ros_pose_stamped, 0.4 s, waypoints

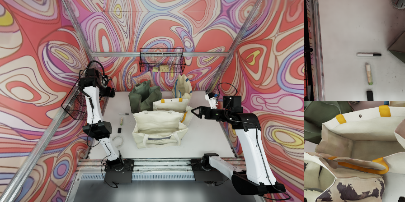R 234 -209 349, 57 54 -62, 24 -83 -50, 92. L 406 395 325, 46 3 -89, -5 -100 -6, 92. Camera -124 67 893, 63 1 -77, 0 -100 -1
right_pose: {position: {x: 0.2339, y: -0.2091, z: 0.3485}, orientation: {x: -0.900, y: -0.030, z: -0.325, w: 0.289}}
right_gripper: {position: 0.0924}
left_pose: {position: {x: 0.4057, y: 0.3954, z: 0.3248}, orientation: {x: -0.971, y: 0.030, z: -0.238, w: 0.023}}
left_gripper: {position: 0.0924}

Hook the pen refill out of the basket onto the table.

right_pose: {position: {x: 0.2338, y: -0.2090, z: 0.3486}, orientation: {x: -0.900, y: -0.030, z: -0.325, w: 0.289}}
left_pose: {position: {x: 0.4050, y: 0.3923, z: 0.3300}, orientation: {x: -0.970, y: 0.031, z: -0.239, w: 0.028}}
left_gripper: {position: 0.0917}
